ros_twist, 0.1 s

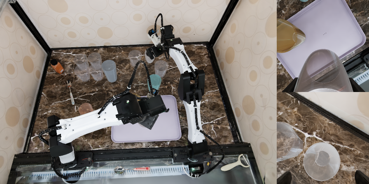R 604 -150 125, 53 37 -77, 57 -82 0, 93. L 145 -67 232, 28 -20 -94, -56 -83 0, 68. Camera -101 -38 942, 46 -1 -89, -4 -100 -1

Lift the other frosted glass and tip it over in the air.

right_twist: {linear: {x: -0.003, y: 0.001, z: -0.011}, angular: {x: 0.00, y: 0.00, z: 0.00}}
right_gripper: {position: 0.093}
left_twist: {linear: {x: 0.000, y: 0.000, z: 0.000}, angular: {x: 0.00, y: 0.00, z: 0.00}}
left_gripper: {position: 0.027}
